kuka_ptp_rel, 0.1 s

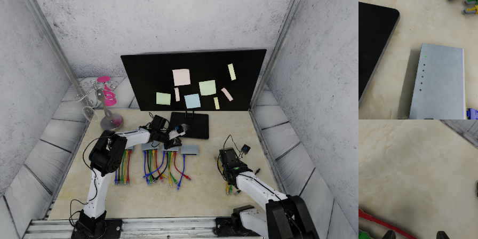R joints 13 65 23 -13 36 41, 270 -345 80, 59 -47 -65, -64 -76 -3, 34. L joints -30 128 88 -12 39 37, 411 -51 58, 10 -77 -63, -99 -14 1, 14. Camera -146 -47 877, 67 -1 -74, -1 -100 -1

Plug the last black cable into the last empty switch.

R: PTP_REL {A1 -3.59, A2 -0.26, A3 -1.13, A4 1.97, A5 -0.97, A6 -1.93}
R: GRIP(35.4)
L: PTP_REL {A1 0.04, A2 0.00, A3 -0.06, A4 0.07, A5 0.03, A6 0.03}
